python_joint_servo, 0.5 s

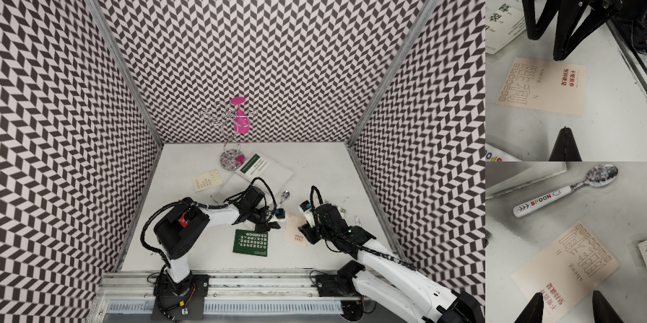R joints 30 47 26 -32 -2 -1, 199 -181 77, 48 32 -82, 54 -84 -2, 42. L joints -47 103 53 -1 42 39, 200 -70 64, -17 -80 -58, -98 19 3, 0. Camera -108 61 881, 63 1 -78, 0 -100 -1
right.servo_j([0.530, 0.825, 0.446, -0.559, -0.029, -0.023])
right.gripper.move(0.042)
left.servo_j([-0.816, 1.805, 0.928, -0.015, 0.725, 0.672])
left.gripper.move(0.000)

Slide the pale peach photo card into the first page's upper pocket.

right.servo_j([0.883, 0.688, 0.409, -0.704, 0.470, 0.649])
right.gripper.move(0.035)
left.servo_j([-0.906, 1.815, 0.832, 0.265, 0.483, 0.398])
